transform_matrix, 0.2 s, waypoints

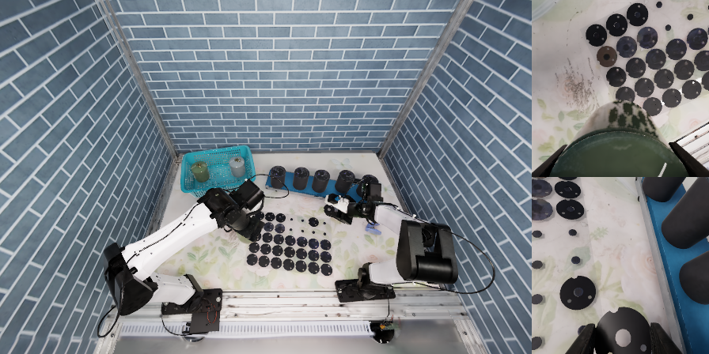R 299 -243 85, 47 60 -64, 88 -39 27, 43. L 185 102 202, 25 -17 -95, -58 -82 0, 78. Camera -154 53 883, 63 -3 -78, -6 -100 -1
right matrix: 0.090 0.878 0.470 0.299 0.692 -0.395 0.604 -0.243 0.716 0.271 -0.643 0.085; gripper: 0.043
left matrix: 0.777 -0.578 0.248 0.185 -0.552 -0.816 -0.171 0.102 0.302 -0.004 -0.953 0.202; gripper: 0.078

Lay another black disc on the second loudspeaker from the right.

right matrix: 0.200 0.910 0.362 0.306 0.645 -0.401 0.651 -0.253 0.738 0.103 -0.667 0.144; gripper: 0.033
left matrix: 0.780 -0.572 0.252 0.184 -0.547 -0.820 -0.170 0.102 0.304 -0.005 -0.953 0.202; gripper: 0.066
